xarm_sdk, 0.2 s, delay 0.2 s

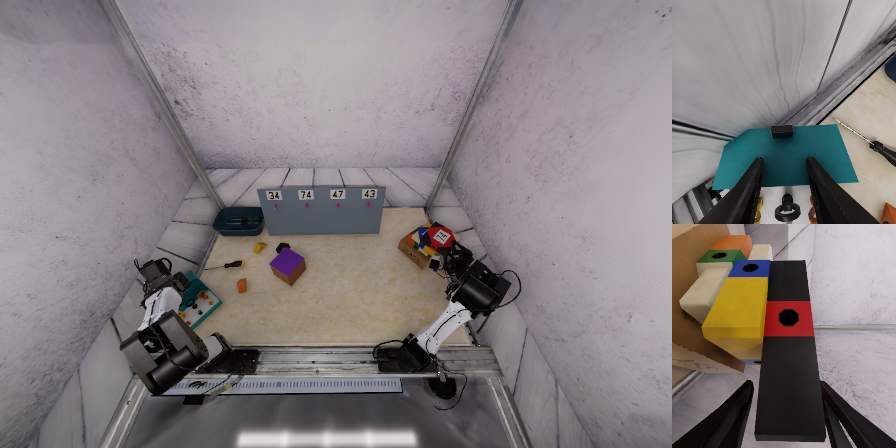R 380 -542 140, 100 5 -2, 2 -2 100, 63. L 227 541 124, 43 54 -73, 77 -64 -2, 42. Camera -142 -67 893, 66 0 -75, 0 -100 0
right.set_servo_cartesian([380.2, -541.8, 139.5, 91.1, -1.1, 92.6])
right.set_gripper_position(620)
left.set_servo_cartesian([226.9, 541.3, 123.7, -178.5, -43.4, 49.3])
left.set_gripper_position(412)

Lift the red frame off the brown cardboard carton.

right.set_servo_cartesian([396.5, -544.5, 141.0, 90.9, -1.2, 92.0])
right.set_gripper_position(627)
left.set_servo_cartesian([226.8, 541.3, 123.6, -178.4, -43.4, 49.2])
left.set_gripper_position(416)
